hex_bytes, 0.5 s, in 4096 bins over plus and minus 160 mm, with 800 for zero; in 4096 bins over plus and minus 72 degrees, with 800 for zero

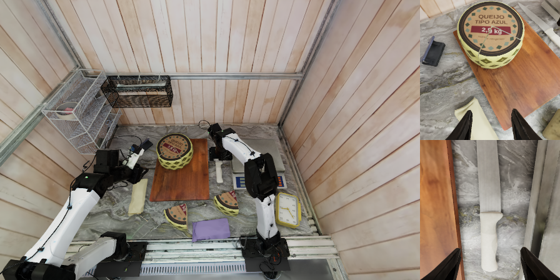R 55 801 523, -1 98 18, 100 0 5, 66. L -303 684 397, 32 72 62, 89 -1 -45, 48. Camera 890, 0 77 63, 100 0 0

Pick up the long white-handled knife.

7A47C69C68037657F55B78048007FE800800800807
